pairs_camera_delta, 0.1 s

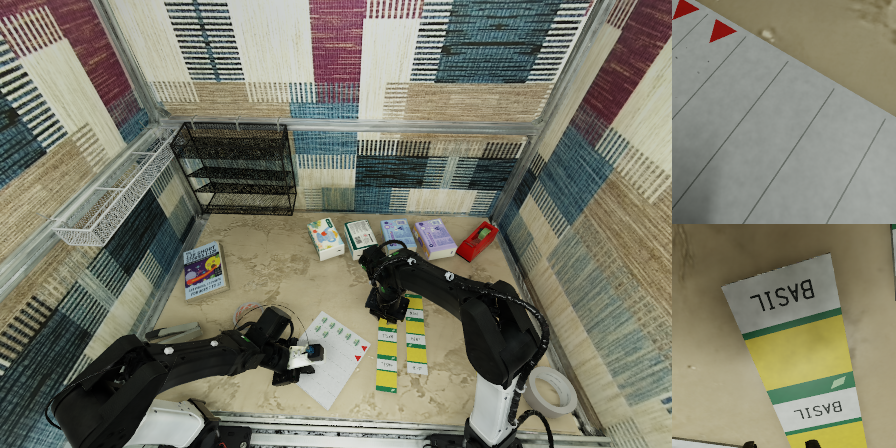R 132 262 827, 0 71 70, 91 29 -30, 23. L -68 377 773, 66 53 53, -3 73 -69, 0. Camera 834, -1 -69 -72

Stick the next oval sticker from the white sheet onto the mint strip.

R: position x=-40 y=-2 z=-5 rotation rx=+0.8 ry=+4.3 rz=+3.5 grip=-1 | L: position x=-5 y=+6 z=+2 rotation rx=-1.0 ry=-1.5 rz=+0.8
